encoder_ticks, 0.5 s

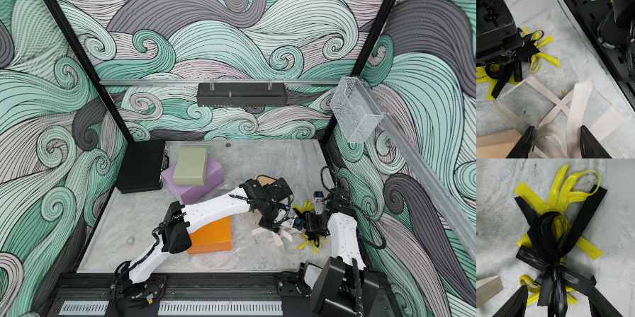R joints -23 65 39 -49 -5 -23, 201 -380 78, 29 -2 -96, -2 -100 2, 62. L joints -67 136 134 -65 17 51, 170 -220 136, -14 -46 -88, -86 49 -12, 44. Camera -129 -65 882, 65 0 -76, -1 -100 0
1786,2793,2493,1487,1992,1786,62,1286,3600,3573,1312,2246,2629,44

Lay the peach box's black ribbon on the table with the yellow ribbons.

1840,2896,2658,1439,2026,1938,63,1271,3694,3597,1431,2285,2557,37
